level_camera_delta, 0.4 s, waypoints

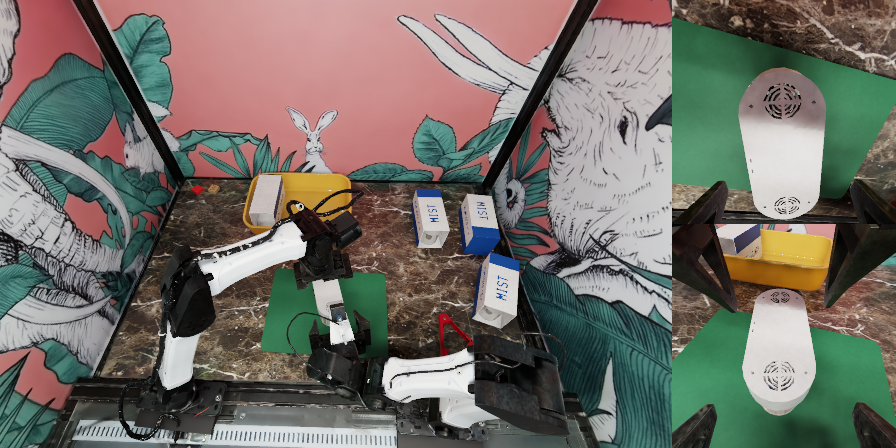R -2 771 287, -19 41 89, 98 -1 21, 95. L -28 745 385, 7 99 9, 98 -9 19, 91. Camera 878, 0 80 60, 100 0 0

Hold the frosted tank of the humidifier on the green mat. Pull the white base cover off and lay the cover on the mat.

R500500501500500500500 L504490490497499500499
